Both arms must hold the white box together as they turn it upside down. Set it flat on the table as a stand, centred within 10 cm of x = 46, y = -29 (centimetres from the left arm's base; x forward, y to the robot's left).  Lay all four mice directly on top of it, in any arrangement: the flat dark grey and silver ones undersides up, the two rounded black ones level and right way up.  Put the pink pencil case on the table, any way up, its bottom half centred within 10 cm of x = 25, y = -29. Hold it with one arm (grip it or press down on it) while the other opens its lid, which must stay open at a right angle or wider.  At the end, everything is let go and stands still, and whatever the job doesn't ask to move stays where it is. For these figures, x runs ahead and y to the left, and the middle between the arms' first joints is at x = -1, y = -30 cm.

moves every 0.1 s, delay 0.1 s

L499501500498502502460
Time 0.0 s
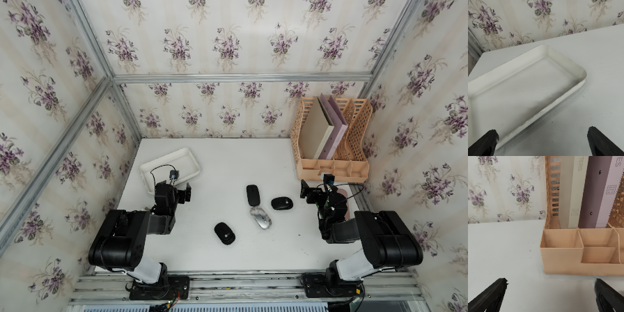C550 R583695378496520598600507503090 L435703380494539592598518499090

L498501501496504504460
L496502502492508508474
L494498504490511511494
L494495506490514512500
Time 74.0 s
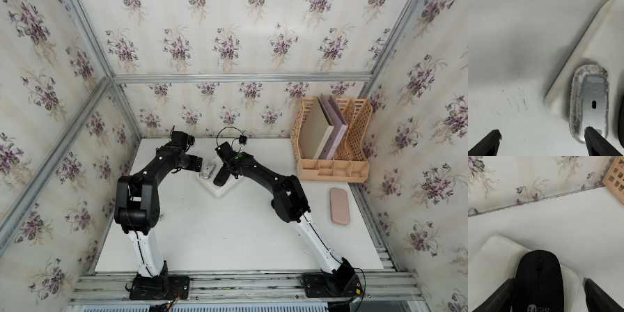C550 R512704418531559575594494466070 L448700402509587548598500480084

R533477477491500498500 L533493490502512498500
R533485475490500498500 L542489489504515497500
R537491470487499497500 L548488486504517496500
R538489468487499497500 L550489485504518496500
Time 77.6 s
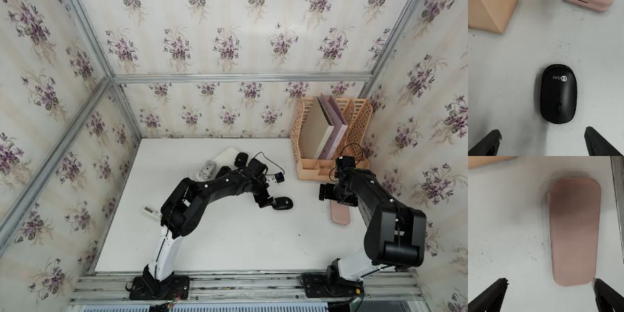C550 R605706358515598516595490471089 L541709368565574514521500402084

R509508486500493506500 L525503490500510496500
R506506489501493506500 L521502492500508496500
R503504491501494505500 L518501494500507496500
R501504491501494504500 L515502495499506497500
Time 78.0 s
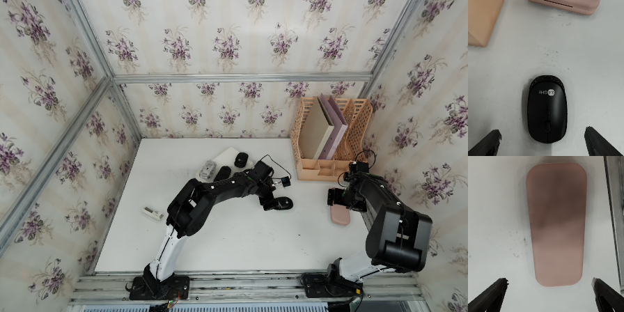C550 R611709354510598515596494473089 L546711365567573510513501401084

R499504492501495504500 L513501496499505497500
R499504492501495504500 L511501496499504497500
R500504492501496504500 L510501495498504498500
R500504492501496504500 L510501496498503498500
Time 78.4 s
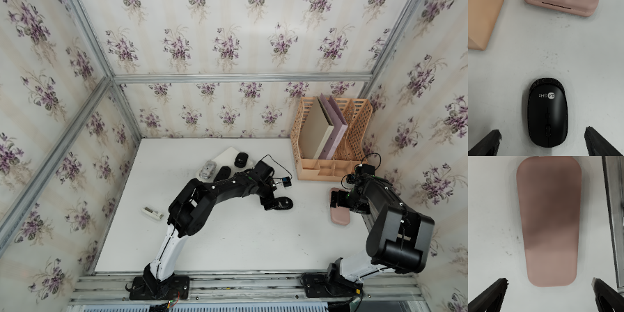C550 R613710352508599515596496474089 L547711366568573510512502401084

R498504492501496503500 L510501495498503498500
R496503494501496503500 L507502496498503498500
R493503495501496503500 L504503496
R493501496501497502500 L503501498
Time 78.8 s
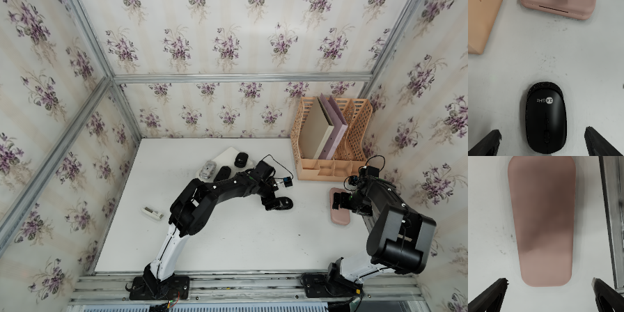C550 R615711351506599515597498474089 L549711365569572507510500400084

R493501496501497502500
R493501496501497502500 L501498501
R493501496500497502500
R494500497500498502500
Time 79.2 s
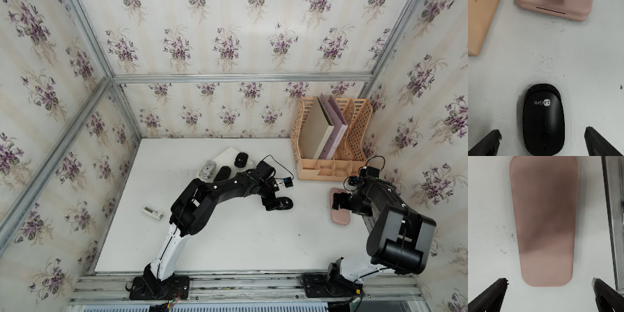C550 R614711350506599515597498475089 L550711365570571506509499400084

R496499499
R497500498
R498501498
R499501498
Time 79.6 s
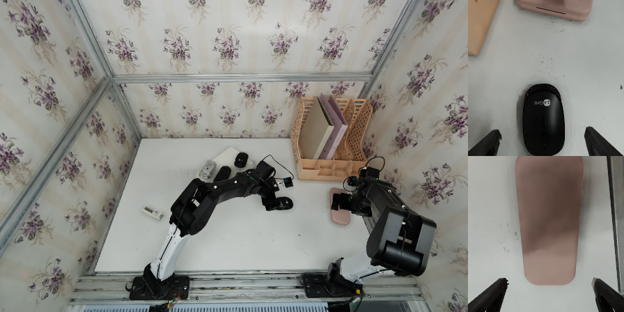C550 R614711350504599516597500477089 L550711365570571506509499400084

hold
hold
L503507500
L506514500500498501500
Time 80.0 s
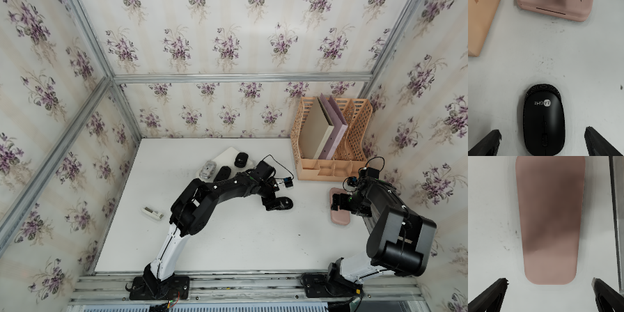C550 R613711350504599516597500477089 L550711365570571506509500400084

L511525500
L514533500500497501500
L513531503500496501500
L510523506501495500500
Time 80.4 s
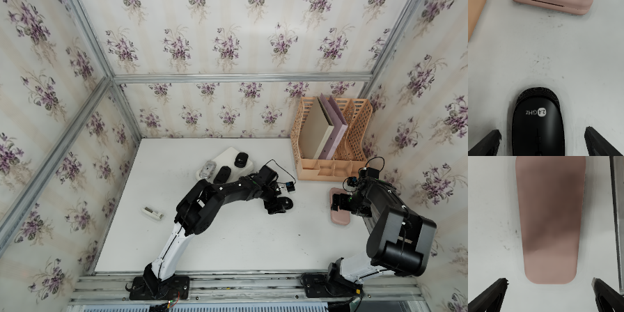C550 R613711350504599515597500477089 L553719363570571505507499400084

L506510508502495500500
L504500509502495499500
L502497509502496499500
L501498507501496500500
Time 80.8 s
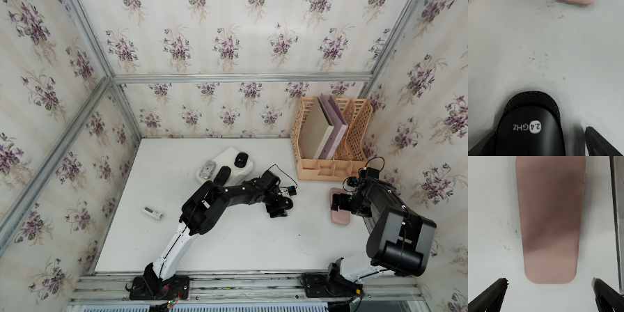C550 R613711350504599515597500477089 L555723363570571505508499400084

L500499506501496501500
L499500506501496501500
L499501504500497501460
L499501503500498501460
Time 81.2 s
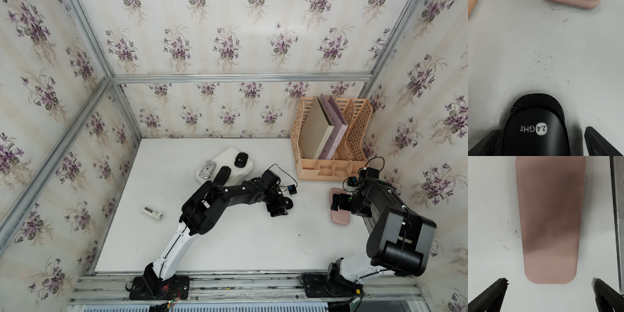C550 R613711350504599515597500477089 L556723364570571508510500401075

L499501501500499500476
L499501500500500500485
L499501500500500500485
L499501500500500500485
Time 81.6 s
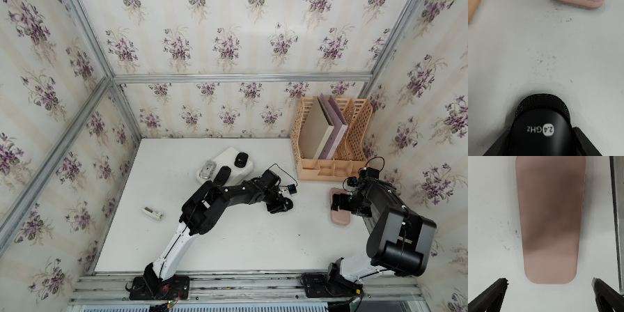C550 R613711350504599515597500477089 L556723364570571509512500401058

L499491500
L499481499
L495468503500499500490
L491454506500497500490
L490447508500496499490
L483442518502492498490
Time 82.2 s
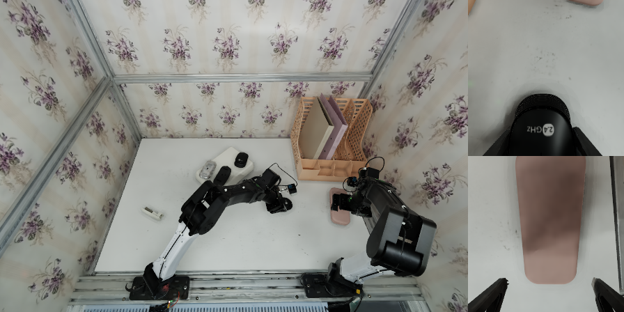C550 R613711350504599515597500477089 L554721364567573507513498401058

L477444526503489498490
L471450531502486499490
L476461524501489499490
L476464524501488499490
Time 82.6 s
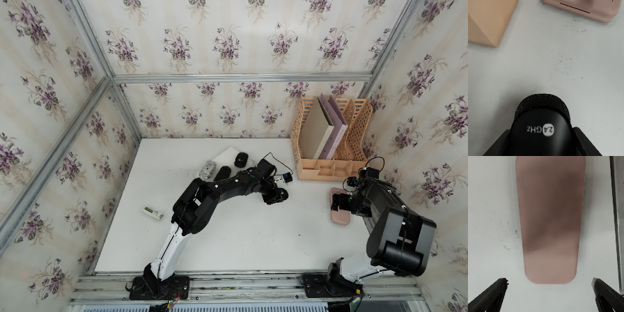C550 R613711350504599515597500477089 L548711372566574515523499403058

L474464524502487499490
L470460528502485498490
L476460524503488498490
L473461526503487498490
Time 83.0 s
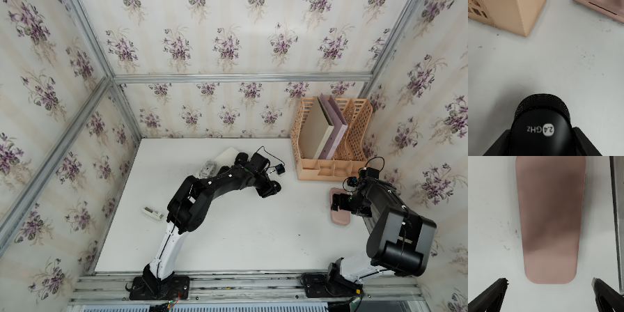C550 R613711350504599515597500477089 L540708379562575523536498407058

L472463527503486498490
L469463529503484498490
L474464525504487498490
L473463527504487497490
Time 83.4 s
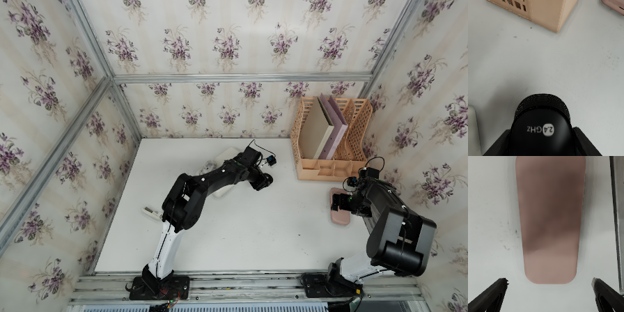C550 R613711350504599515597500477089 L532705387557576531549499413058

L473464528504486497490
L469464531504484497490
L474466525505487497490
L473468526505486497490
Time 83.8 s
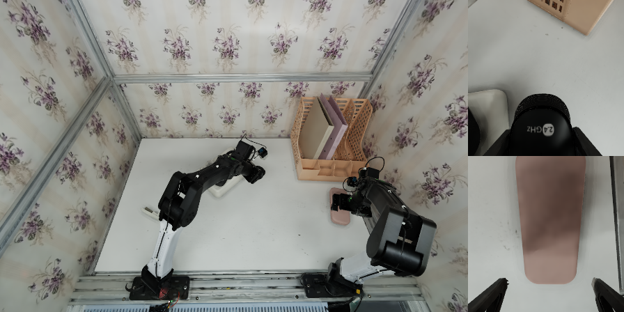C550 R613711350504599515597500477089 L524703396552576539560499420058

L472469528505485498490
L468468532505484497490
L475469527505487497490
L472477527504486498490
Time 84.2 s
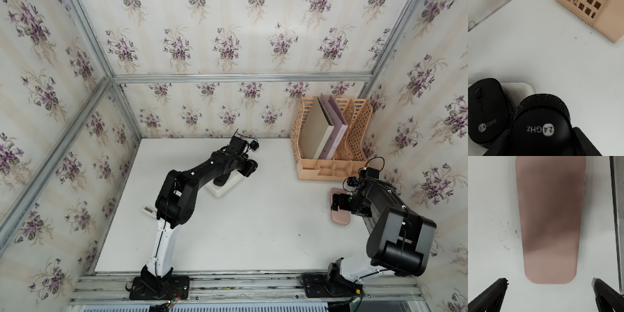C550 R613711350504599515597500477089 L516701404547575547571500430058

L472483527503485498490
L468487531503484498490
L474490525503487499490
L472498527502486499490
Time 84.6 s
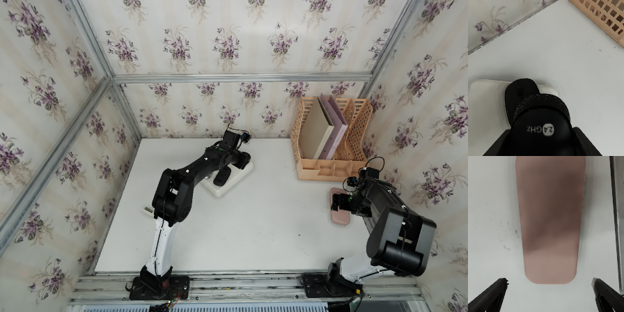C550 R613711350504599515597500477089 L507697412541573555580500440058

L472503529502485499490
L469503534502484499490
L474499528503487499490
L475502526504487499490
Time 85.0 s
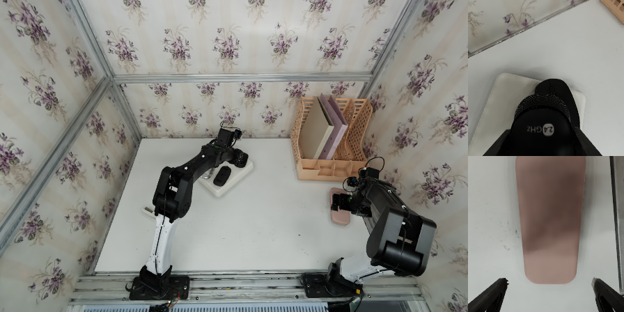C550 R613711350504599515597500477089 L499700419533574559588499452058

L479506523504489499490
L483509523504490499490
L486507519504492499490
L489505515504494499490
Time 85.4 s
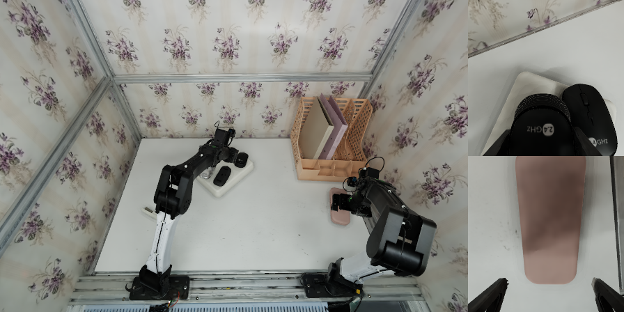C550 R613711350504599515597500477089 L493705424526574562592500461058

L493501512505496499490
L496502510505497499490
L496507507503498499490
L495511504
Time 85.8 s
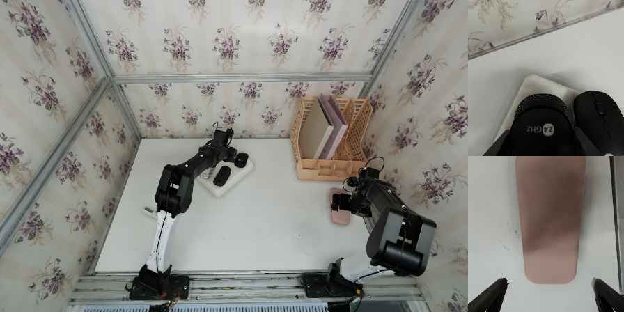C550 R613711350504599515597500477089 L492706427525572565593500464058

R501500501 L495513502
L495513501
R502500501500499500500 L495513501
R502500501 L495511501
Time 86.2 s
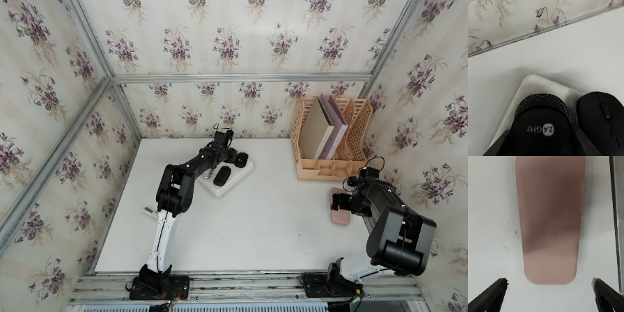C550 R613711350504599515597500477089 L492709428525571565593499464058

L495508501
L495506502
L495504502
L495504501
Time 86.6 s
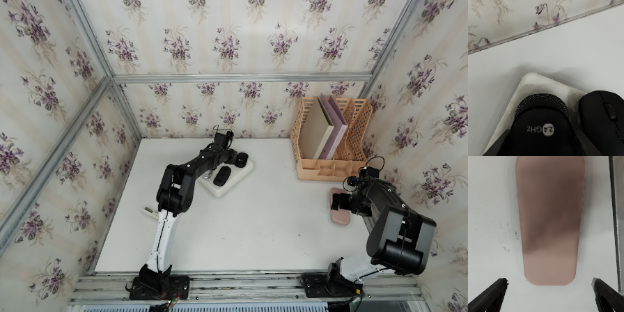C550 R614711350504599515597500477089 L492711428525571565593499464058

L495504501
L495503501
L495503501
L496502500
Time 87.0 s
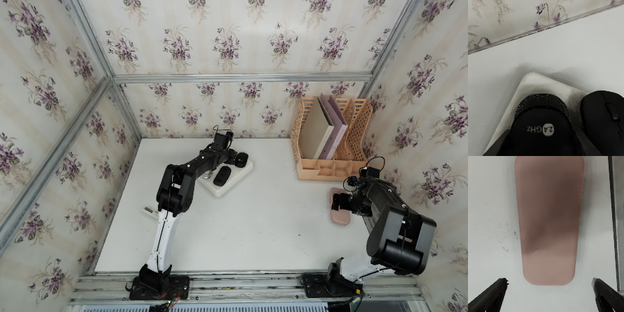C550 R614711350504599515597500478089 L492711428525571566594499465058

L497501500
hold
hold
hold
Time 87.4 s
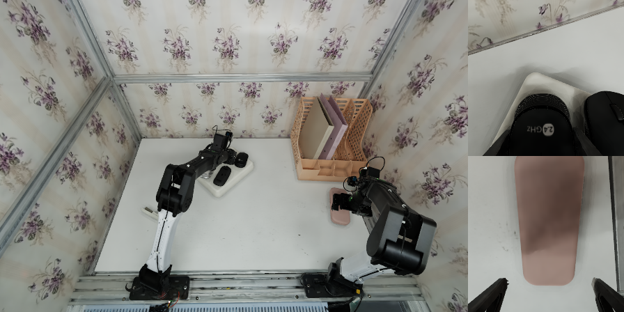C550 R614711350504599515597500478089 L491712428525571566594500465058

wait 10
R500507501
R500515502
R501526503
R500535501
R500535500500501500500
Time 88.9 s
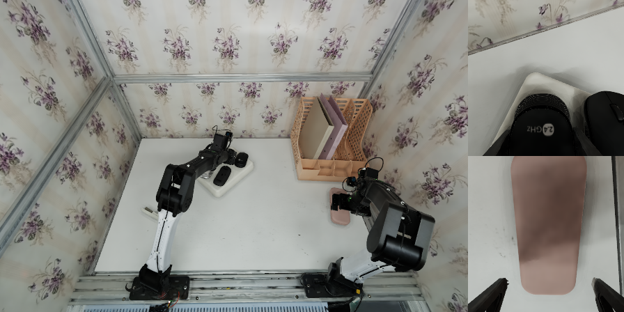C550 R614715351504599515597500478089 L491712428525570566594500465058

R501529501
R502516503 L499501499499500501514
R501509502 L500501499499500501513
R500505500 L500500499500500500511
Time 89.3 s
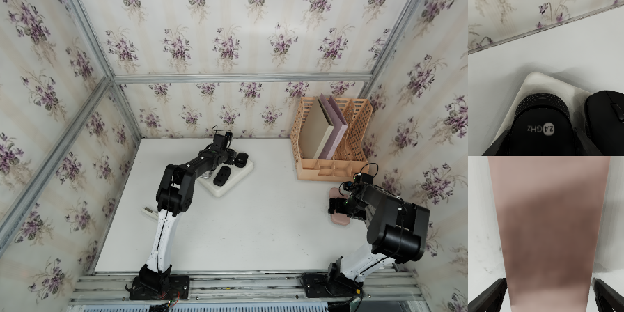C550 R615723352504599515597500478089 L491712428524572566594500466065

R498505497 L503494503
R497505495 L504494503
R497506494 L504494503
R497505495 L504485503
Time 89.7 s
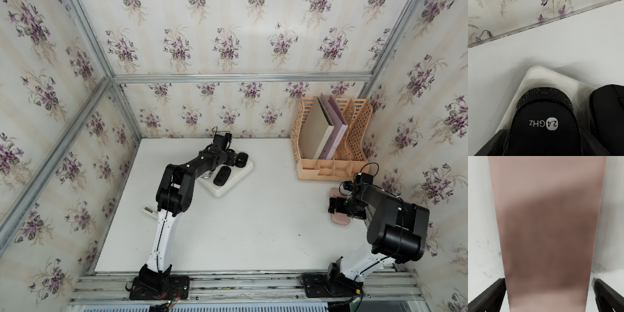C550 R615723353504599516597500477089 L490713427523572565594500466070

R499502497 L503475503
L503461499501503500500
L503447495500505501500
L504445496502505500500
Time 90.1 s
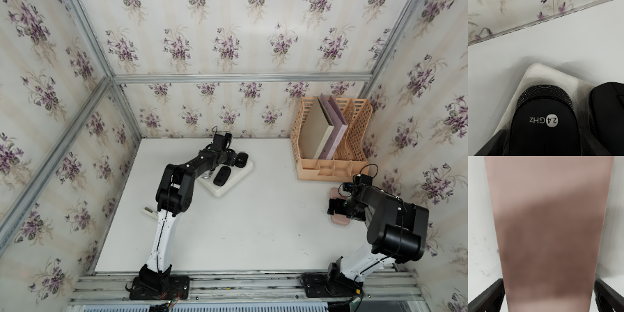C550 R615724352504599516597500477089 L490712426523574563594500466070

R500500500500500500468 L503446488501511502500
R500500500500500500468 L502456477497517503500
R500499500500500500483 L502466468494523505500
R500499500500500500483 L502471464493526504500
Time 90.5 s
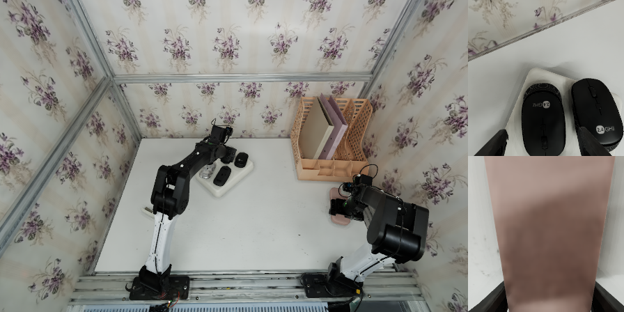C550 R614724352504599516597500477075 L489701422525576559591503458070

R500490500500500500483 L504473462494528503500
R500481500 L505475460494529502500
R494468498500498500490 L506478459495529501520
R489455498501496499490 L506482459495529499520
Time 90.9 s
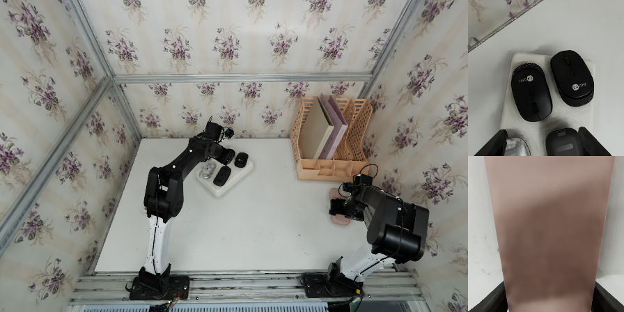C550 R614723351503599514597500477075 L488695412533582546578503438075

R489457500502496499490 L506486466495523498510
R478468499502491499490 L505491466495522497500
R467482494501486499490 L505493466495521497500
R462490491500484500490 L505492466496521496500
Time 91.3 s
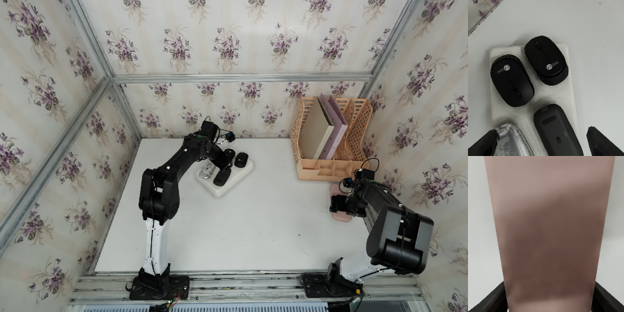C550 R610713350503599516598500483075 L488693404541584534564500423089

R459493488500483500490 L505491465497521494500
R459494489501483500490 L505491464497522493500
R461495491501483500490 L505491466497521493500
R460495491502483500490 L506492465498521491500
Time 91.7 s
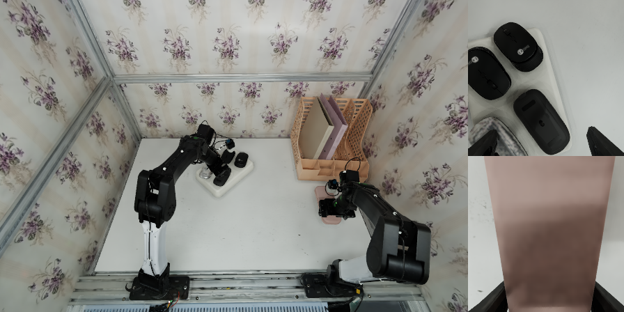C550 R596713347500599515600500500075 L487694395547585523550496413089

R460495491502483500490 L506495463498522490500
R463495492502485500490 L506495464498520490500
R462494492502485500490 L507495464499521488500
R461495492502485500490 L507497462499521486500
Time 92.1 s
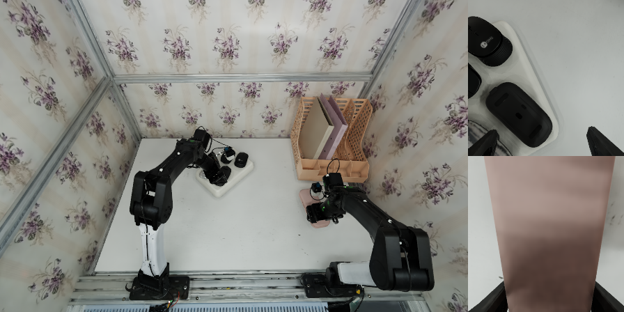C550 R584713343497599514598500520075 L486696385554583511534491406089

R466495492502487500490 L507496465499519487500
R466495491502487500490 L507498464500519485500
R465495492502487500490 L507500463501520483500
R469495493502488500490 L507499466501517483500
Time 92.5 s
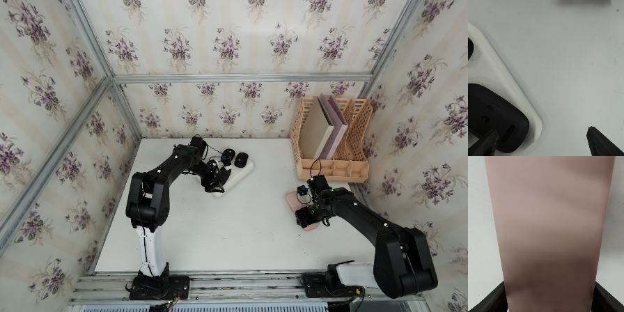C550 R571713340495599514593500536075 L485700375562579500517486402089

R467496493502487500490 L507501468503517481500
R465496493502487500490 L508502467504516480500
R467496494502488501490 L508501470504514481500
R464496496502487501490 L508503471505513480500
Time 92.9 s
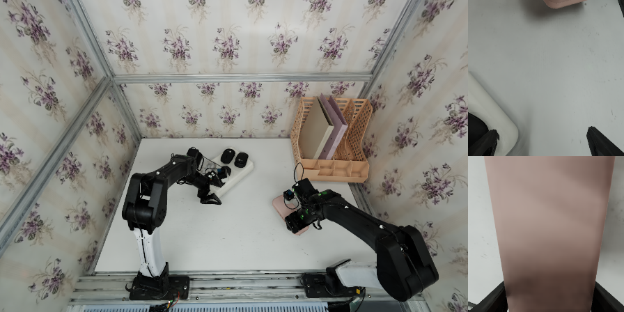C550 R560713336493599512586500551075 L485706364569571489501484401089

R461496498502487501490 L508504472506513478500
R459494500503487501490 L508505473506512478500
R455492501504485502490 L507506473506510478500
R455491502504485503490 L508509475506509478500
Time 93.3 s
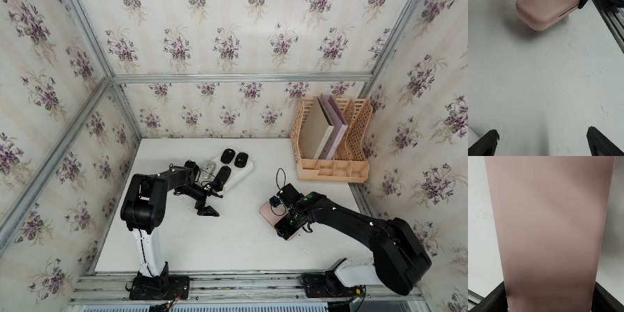C550 R550714332492599509577501564075 L484712355577562483488488401089

R456492501504486503490 L507511476505507479500
R455493500504485503490 L507510481504506481500
R453493499504484503490 L506509484503504482500
R454493499503485503490 L506507487502503484500
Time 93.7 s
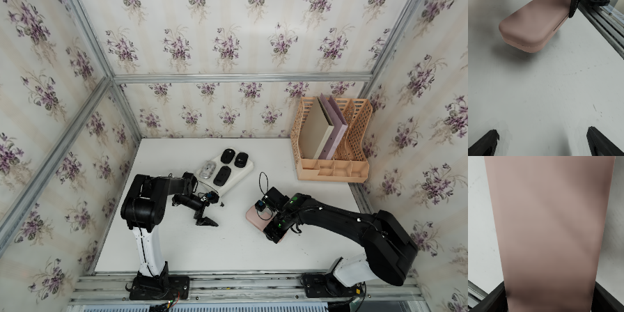C550 R537714330490599508565500576075 L484718347583552481480496402089

R457499500503486503490 L506502491501502487500
R462504500503487503490 L506497496499501490500
R467507500503488503490 L506493498498500491500
R474503502503491503490 L505493497497500492500
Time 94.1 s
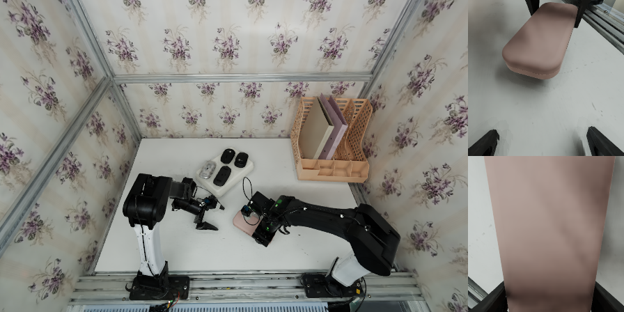C550 R527717327489599507555500584075 L485720345586548481477501403089

R480502505503494504490 L505494497496500493500
R484503507503496504490 L504495496495500494500
R486505507503497504490 L503495496495499495500
R489507505502497503490 L502495497496499496500
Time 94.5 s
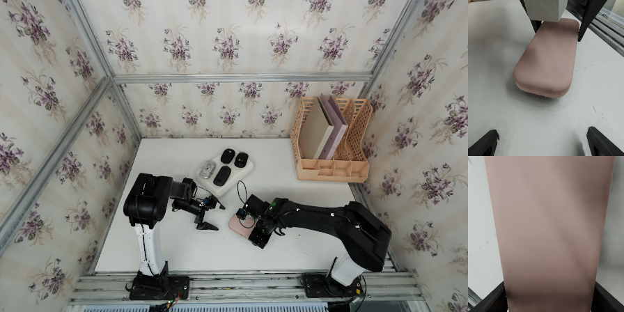C550 R524719327489599507551500586075 L485720345587545480477502403089

R491506503502497502490 L502496499498500497500
R493507501501497502490 L501498499
R494509501501497501490
R495510500501497501490
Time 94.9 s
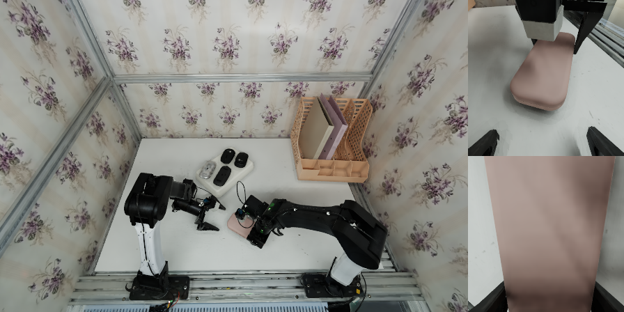C550 R522722328487599508551500586075 L486719344589541479477499403089

R495508500501497501490 L500500502
R495504500501497502490 L500500502
R494501501501497502490
R494500501501497502490
